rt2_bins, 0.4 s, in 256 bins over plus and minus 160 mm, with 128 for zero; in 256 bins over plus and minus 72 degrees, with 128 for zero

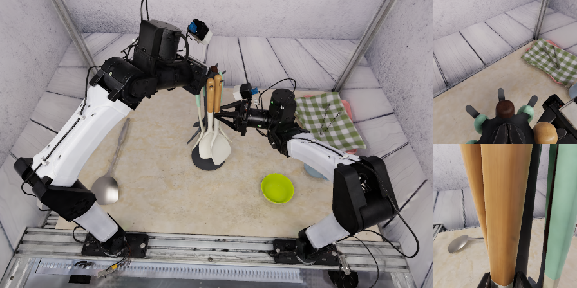R 335 -14 283, 18 98 -4, 98 -18 -5, 18. L 358 25 420, 69 -55 -46, -62 -78 1, 0. Camera -142 -11 825, 56 1 -83, 3 -100 2

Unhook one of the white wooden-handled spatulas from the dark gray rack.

0 113 109 127 128 129 130 255 128 127 129 127 128 128 255
